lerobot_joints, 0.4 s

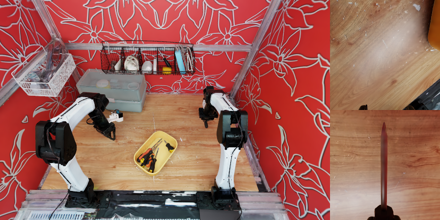R joints 3 121 100 -62 2 2, 436 -306 80, 13 -5 -99, -3 -100 4, 15. L joints -5 101 84 -83 17 32, 272 234 135, -21 -27 -94, -55 -76 34, 35. Camera -158 -47 850, 66 0 -75, 1 -100 1
{"right_j1.pos": 2.8, "right_j2.pos": 121.1, "right_j3.pos": 100.5, "right_j4.pos": -62.3, "right_j5.pos": 1.8, "right_j6.pos": 2.5, "right_grip.pos": 16, "left_j1.pos": -4.8, "left_j2.pos": 101.1, "left_j3.pos": 83.7, "left_j4.pos": -83.2, "left_j5.pos": 17.0, "left_j6.pos": 32.3, "left_grip.pos": 37}

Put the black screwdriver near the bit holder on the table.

{"right_j1.pos": 2.3, "right_j2.pos": 125.5, "right_j3.pos": 96.3, "right_j4.pos": -54.5, "right_j5.pos": -0.5, "right_j6.pos": 0.3, "right_grip.pos": 0, "left_j1.pos": -4.8, "left_j2.pos": 101.1, "left_j3.pos": 83.7, "left_j4.pos": -83.2, "left_j5.pos": 17.0, "left_j6.pos": 32.3, "left_grip.pos": 37}
